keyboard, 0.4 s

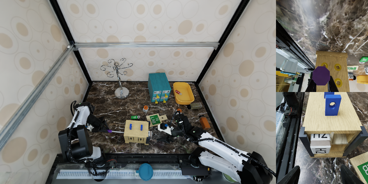R 140 758 275, -84 54 6, 8 2 100, 66. L -209 763 305, 53 84 -14, 10 10 99, 17. Camera 883, 0 76 65, 100 -1 0

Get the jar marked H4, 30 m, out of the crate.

R> f1 L> x17
